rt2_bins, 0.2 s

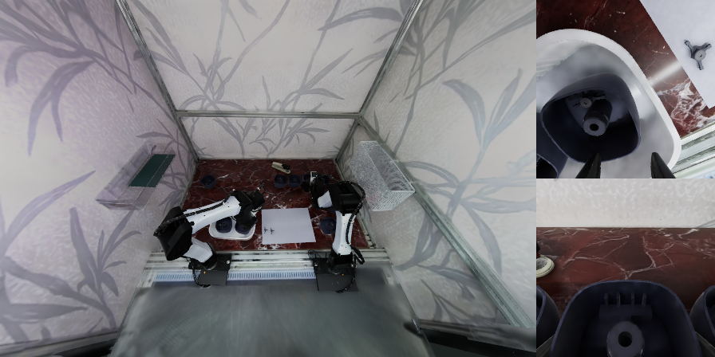R 519 -255 47, 95 5 -31, 5 -100 1, 84. L 166 136 100, 2 2 -100, -56 -83 -3, 38. Camera -140 32 867, 63 0 -78, 3 -100 2

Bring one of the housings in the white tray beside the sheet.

0 128 128 127 128 128 128 43 125 148 126 127 124 156 151
